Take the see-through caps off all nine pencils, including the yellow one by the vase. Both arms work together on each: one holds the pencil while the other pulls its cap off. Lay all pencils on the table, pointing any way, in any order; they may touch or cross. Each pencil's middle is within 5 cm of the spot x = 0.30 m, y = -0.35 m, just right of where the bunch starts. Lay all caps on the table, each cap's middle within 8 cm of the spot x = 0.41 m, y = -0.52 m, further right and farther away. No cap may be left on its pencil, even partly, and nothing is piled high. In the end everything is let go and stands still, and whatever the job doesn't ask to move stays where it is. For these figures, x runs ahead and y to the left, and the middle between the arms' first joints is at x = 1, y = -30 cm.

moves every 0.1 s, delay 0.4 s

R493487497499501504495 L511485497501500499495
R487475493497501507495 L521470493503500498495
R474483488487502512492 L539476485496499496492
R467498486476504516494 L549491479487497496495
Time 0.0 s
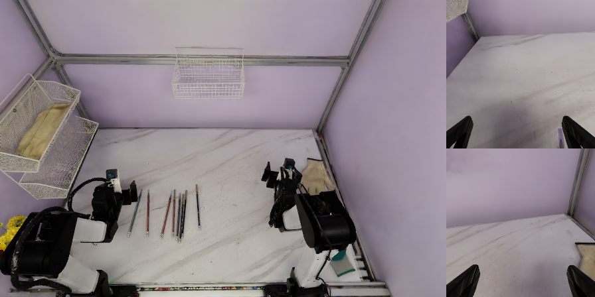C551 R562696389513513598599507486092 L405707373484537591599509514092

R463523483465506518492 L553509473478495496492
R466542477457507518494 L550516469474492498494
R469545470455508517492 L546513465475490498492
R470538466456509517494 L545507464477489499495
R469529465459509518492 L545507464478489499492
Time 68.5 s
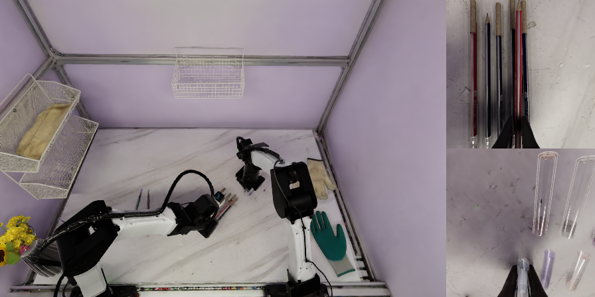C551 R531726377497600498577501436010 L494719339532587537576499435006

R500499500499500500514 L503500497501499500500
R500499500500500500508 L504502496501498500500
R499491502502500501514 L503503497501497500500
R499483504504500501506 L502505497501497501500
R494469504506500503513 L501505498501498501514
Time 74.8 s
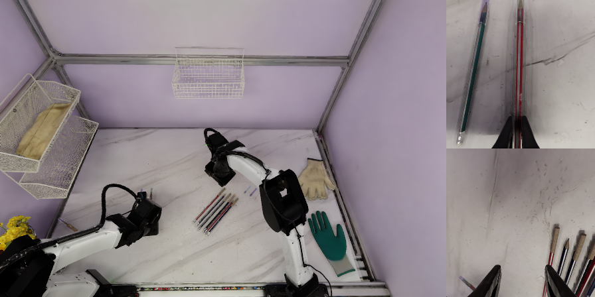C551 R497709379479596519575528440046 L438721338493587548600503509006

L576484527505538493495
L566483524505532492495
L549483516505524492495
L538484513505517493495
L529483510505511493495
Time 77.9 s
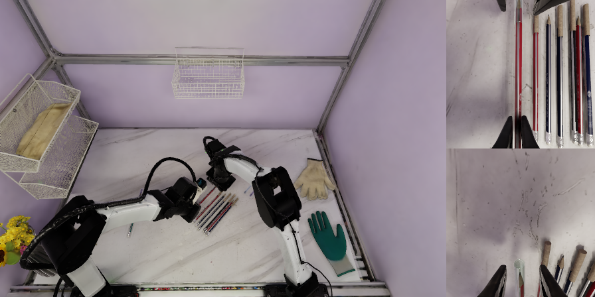C551 R499720378485598512576519438035 L478718352530587539578500438006

R501500501500500500491
R503500503500500500491
R510500513500500500491
R518500522
R528501533 L499502499
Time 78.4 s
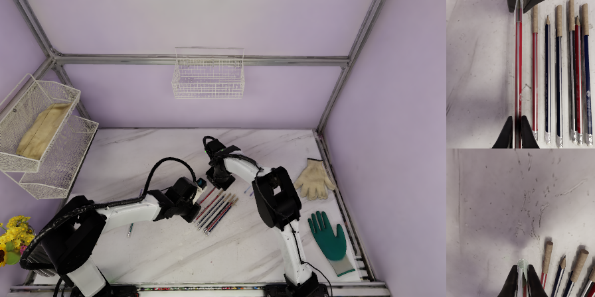C551 R499720378484598512576520438010 L478718352530587538578500438006

R539502542 L499503498
R546500535498500499491 L508503490
R547498522496499497491 L517504483
R551501503493497494491 L528505475498500500507
R558505493490496492491 L535506473
R564513486488496490491 L528509481500496500500
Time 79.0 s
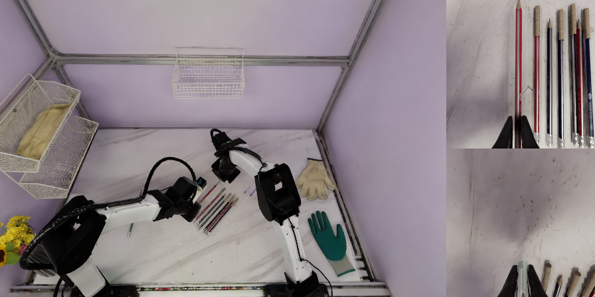C551 R506719388485598513575520437010 L478717353530587540579501438006

R569516485488497490491 L521512489500495501500
R559519485489498491491 L511513499501494501500
R545523483490497492491 L507510505502494500500
R526521485492497494491 L505505509502495499514
R513521486493496496491 L506503507502496499505
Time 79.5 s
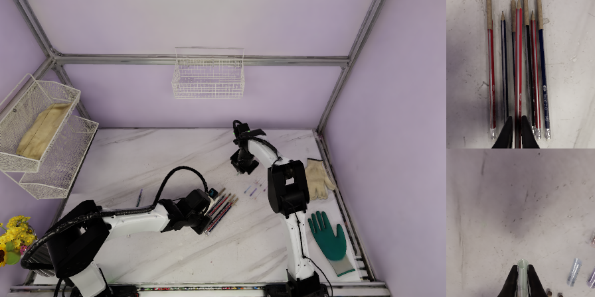C551 R526718394491599510576513436010 L489718341533587536575499434006

R507516489494497497514 L507495507503497498500
R506513491495498498508 L508487508505497496500
R505503493498499499514 L500473509507495493505
R504494496500500500506 L492459510509492491505
R498481494501500501511 L467464509508487492507
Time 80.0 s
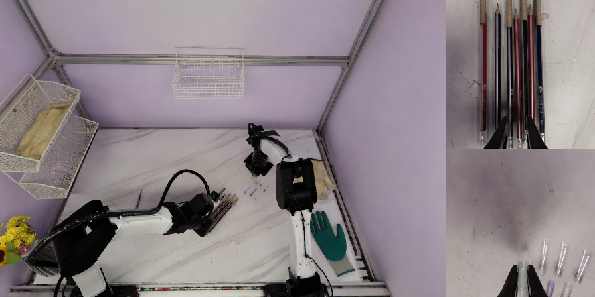C551 R540722392498600504577504436011 L490720340531588537577499436014

R493469493503500503507 L445480507505482495500
R472460487505500506511 L425501506501478499500
R452455483507499508508 L421510506500476501500
R435464477507500510511 L423510504501476502500
R428477474506501511508 L425509504501477502500
